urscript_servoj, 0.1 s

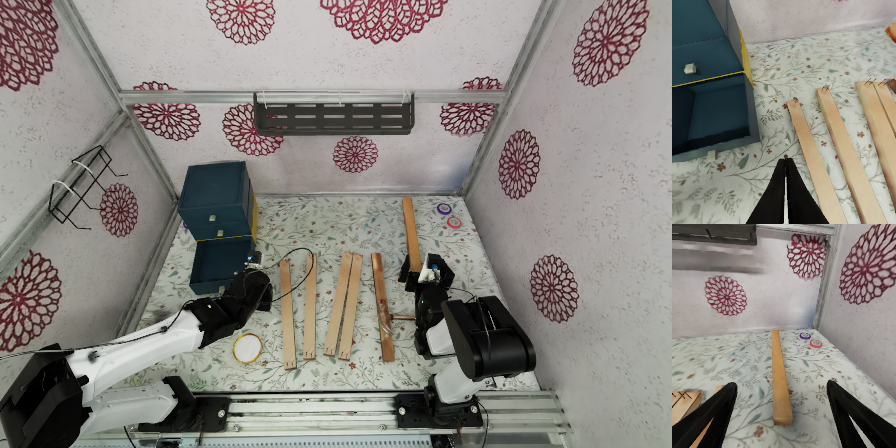R joints 5 92 8 79 16 1, 350 -316 143, 98 -18 -7, -18 -98 1, 93. L joints -42 70 37 -14 -28 -23, 288 143 134, 76 -7 -64, -13 -99 -4, 0. Camera -111 -55 872, 64 -1 -77, -1 -100 0
servoj([0.0908, 1.6007, 0.1315, 1.3818, 0.2788, 0.0261]) # right
rq_move(0) # right
servoj([-0.7416, 1.2213, 0.6433, -0.2462, -0.4859, -0.4057]) # left
rq_move(254) # left

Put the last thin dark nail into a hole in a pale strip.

servoj([-0.7098, 1.3465, 0.5044, 0.4416, -0.5654, -0.1889]) # left
rq_move(255) # left
